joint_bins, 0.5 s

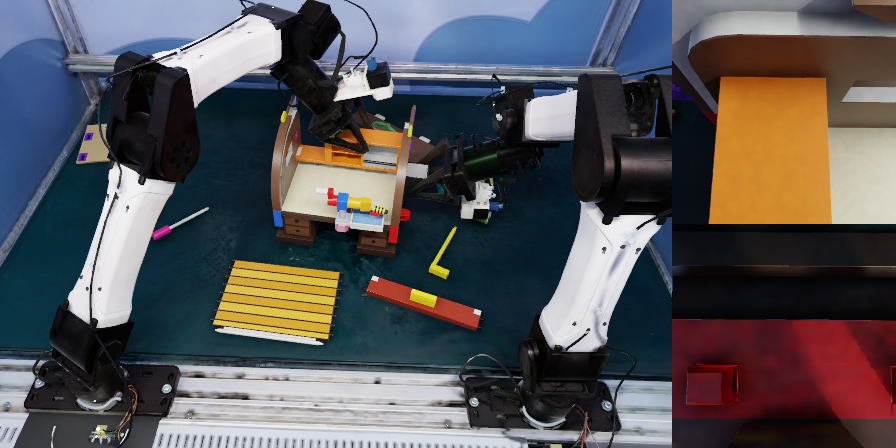R joints 2 102 62 -32 -58 109, 342 -151 105, 12 85 -51, -99 14 -1, 52. L joints -30 133 128 -64 39 60, 395 -52 153, -9 -68 -73, -99 14 0, 50. Camera -296 -34 686, 67 3 -74, 4 -100 0

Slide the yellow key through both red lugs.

91 127 157 40 125 53 140 129 127 129 125 128 129 134
